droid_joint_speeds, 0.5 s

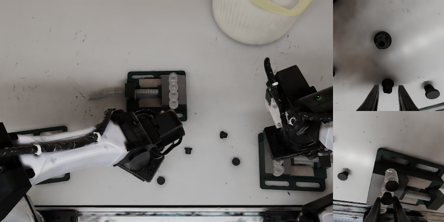R joints 22 71 43 -64 0 9, 159 -241 74, -2 -1 -100, 22 -97 1, 17. L joints -60 97 53 -46 0 -29, 137 71 22, 1 0 -100, -51 -86 0, 27. Camera -34 3 878, 33 1 -94, 0 -100 -1

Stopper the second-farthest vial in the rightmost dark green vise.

[-0.01, 0.02, -0.08, 0.09, 0.00, 0.00, 1.00, 0.00, 0.00, 0.00, 0.00, 0.00, 0.01, 0.70]
